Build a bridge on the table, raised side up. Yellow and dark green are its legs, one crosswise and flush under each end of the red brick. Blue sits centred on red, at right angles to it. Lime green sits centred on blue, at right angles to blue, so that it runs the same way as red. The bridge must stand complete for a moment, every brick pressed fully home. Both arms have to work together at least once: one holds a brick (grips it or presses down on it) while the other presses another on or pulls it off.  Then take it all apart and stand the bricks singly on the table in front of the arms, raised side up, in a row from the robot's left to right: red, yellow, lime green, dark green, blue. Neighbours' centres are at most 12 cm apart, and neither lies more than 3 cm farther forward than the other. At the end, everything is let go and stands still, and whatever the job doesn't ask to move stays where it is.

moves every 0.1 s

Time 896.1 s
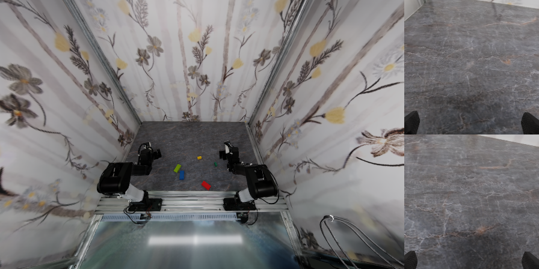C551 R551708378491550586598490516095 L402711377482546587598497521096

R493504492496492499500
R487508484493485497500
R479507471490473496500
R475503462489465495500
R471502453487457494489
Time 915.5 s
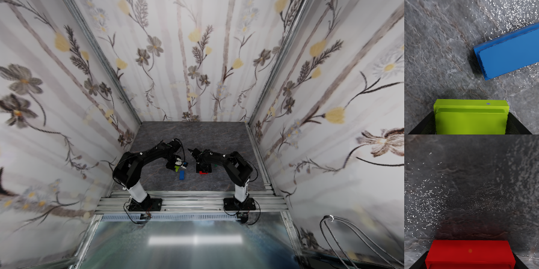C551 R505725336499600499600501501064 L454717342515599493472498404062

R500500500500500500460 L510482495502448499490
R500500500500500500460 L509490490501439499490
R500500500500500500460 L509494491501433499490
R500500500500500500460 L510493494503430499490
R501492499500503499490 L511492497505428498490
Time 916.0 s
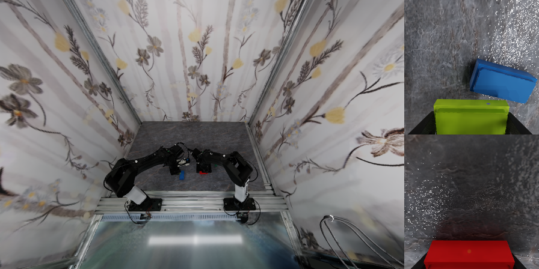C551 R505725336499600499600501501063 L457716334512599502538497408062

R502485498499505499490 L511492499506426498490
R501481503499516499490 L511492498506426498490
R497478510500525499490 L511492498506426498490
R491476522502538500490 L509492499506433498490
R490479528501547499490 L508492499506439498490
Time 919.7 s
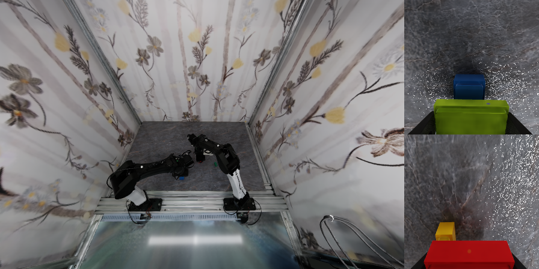C551 R499718360501600497519497402063 L465717329499599517600500505062

R498499501 L498501499
R498499501
R499499501
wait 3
R499501499 L500501499
R498502498 L500502499500500501490
R498502498 L500503499
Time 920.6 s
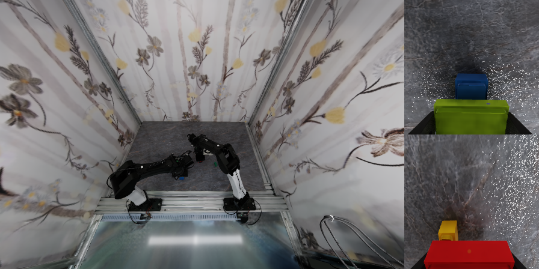C551 R498718361500600498518498402063 L465718329499599517600501505062

R499502498 L500504500499500502490
R500502497 L498505499
R500502497 L497506497498500502490
R500502497 L495507494497500503490
R501502498 L493511492495500504490
R501502498 L489515488493500505490
R501502498 L487520484492500506490
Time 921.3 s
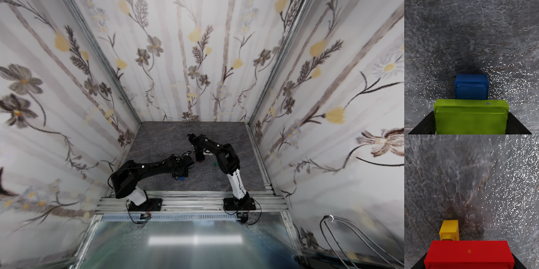C551 R498718361500600499518499402063 L465719329498599516600501505062

R501502498 L485523482491500506490
R501502498 L483525480490500507490
R501502498 L483522480490500507490
R501501498 L483522480490500507490
L483522480490500507490
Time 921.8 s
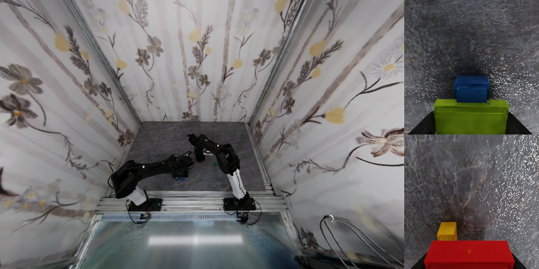C551 R498719361501600498518498402063 L465720329498599517600501505062

L483522480490500507490
L483522480490500507490
L483522481490500508490
L483522481490500508490
L483522481490500508490
R500500499 L490513489495500504490
R501500499 L496505497500500501490
R502495497 L496498497
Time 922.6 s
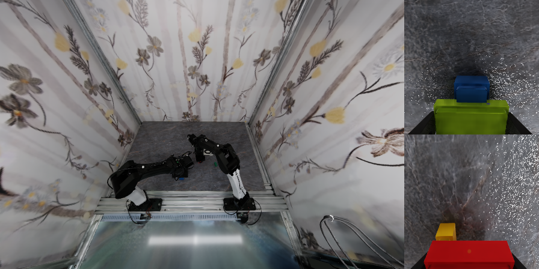C551 R498719361501600498518498402063 L465720329499598517600500505062

R504491496 L496491497
R505488495 L489484503499496501490
R505485494 L483477509499493501490
R505485494 L471473521500486500490
R504485495 L462471531501481498490
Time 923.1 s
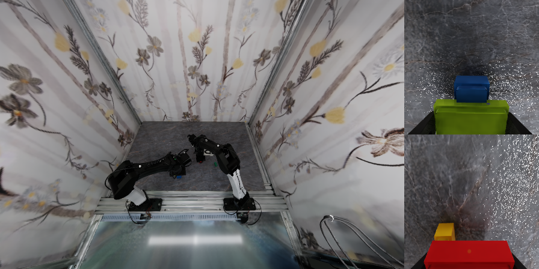C551 R499719360501600497518497402063 L458716332495599515599503514062

R503485497 L457474534501479498490
R502485498 L458476532501479499490
R502485498 L467479527501484499490
R502485498 L473480524502487498490
R501487499 L481483518502491498490
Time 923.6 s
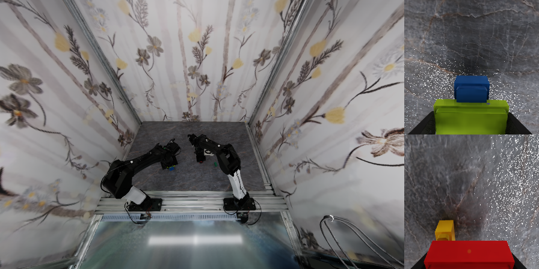C551 R499717359501600497518497402063 L442711344491599514591502541062

R501491500 L487486514501494499490
R500497500 L495488508
L499490506
L500493503
L500493503
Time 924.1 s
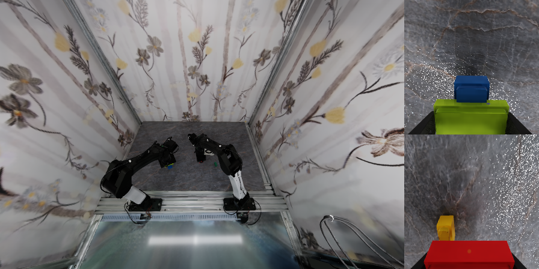C551 R500715359501600498518498402063 L440710346491599514589502545062

L500493504
L500493504
L501494504
L501497502
hold
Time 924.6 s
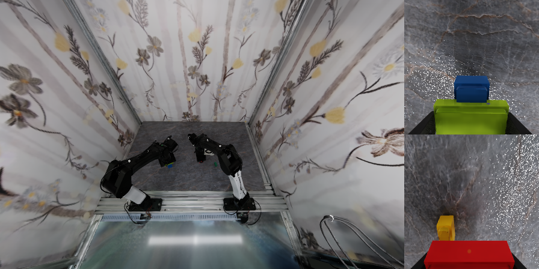C551 R500715359501600498518498402063 L440708347491598515589501545062

hold
hold
hold
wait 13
R500502500500488500490
R500502501500475500490
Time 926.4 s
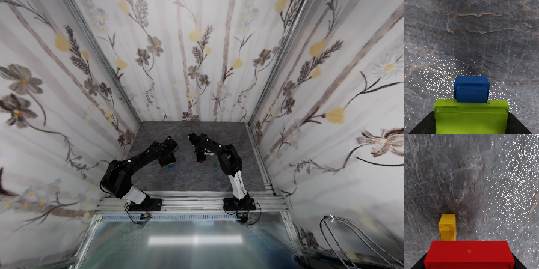C551 R499715359500600498523498403063 L440708347491599515590501545062

R500502503500459499490
R499502505500447499490
R498501507500437499490
R499500507499431499490
R500500507499427499490
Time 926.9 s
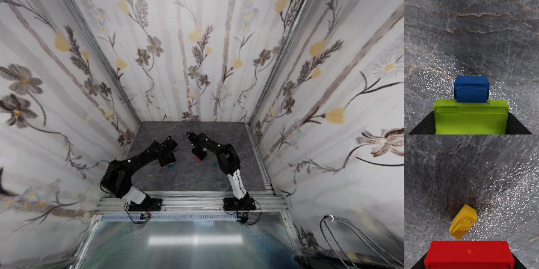C551 R497715362500600499578500437063 L440708347491599515590501545062

R501501506499425498490
R502501506499424498490
R502501507499424498490
R502501508499424499490
R502501508499424499490
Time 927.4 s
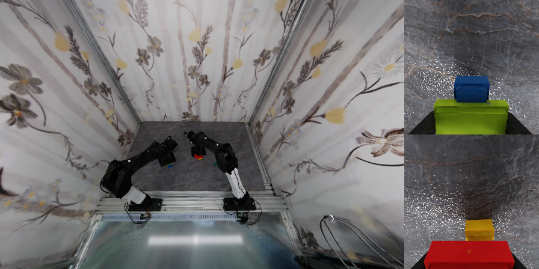C551 R495715365500600499598500522063 L440708347492599515590501545062

R502501508499424499490
R502500508499424499490
R501500508499424499490
R501500508499424499490
R502501507499430499490
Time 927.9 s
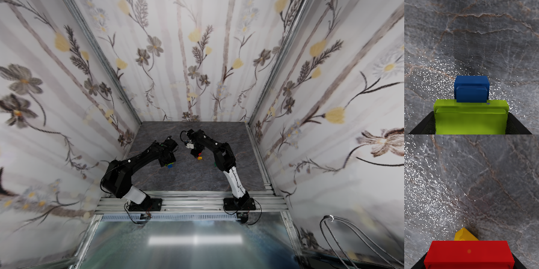C551 R494715369500600499543501590063 L440708347492599515590501545062

R502502507499435499490
R502502506499447499490
R501501506500457499490
R503504503499471499490
R504507500499480499490
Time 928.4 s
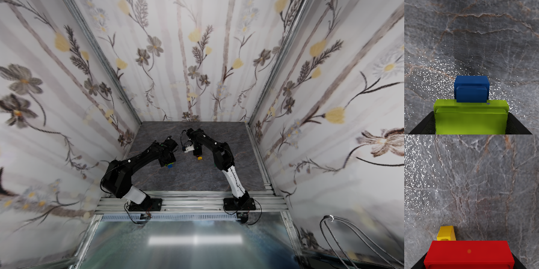C551 R493715372500600500488500599063 L440708347492599515590501545062

R504507499498489499490
R504506499498494499490
R504506498498497499490
R504505499
R504504499
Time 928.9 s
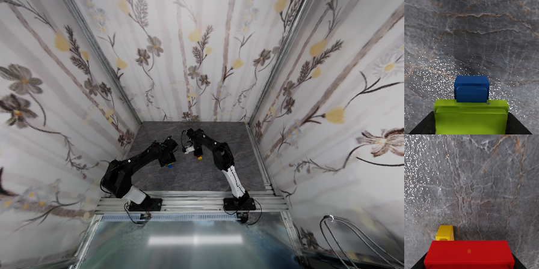C551 R493716372500600500481500598063 L440708347492599515590501545062

R504504499
R504504498
R503504498
R502504497
R500503498
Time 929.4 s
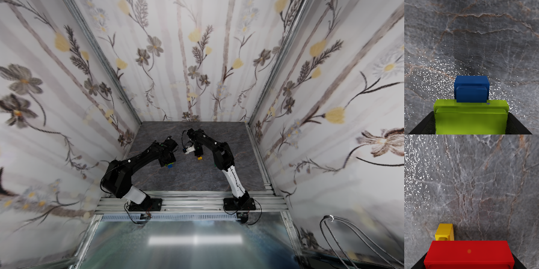C551 R494717372501600499481501598063 L440708347492599515590501545062

R500502498
hold
hold
hold
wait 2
R504502500
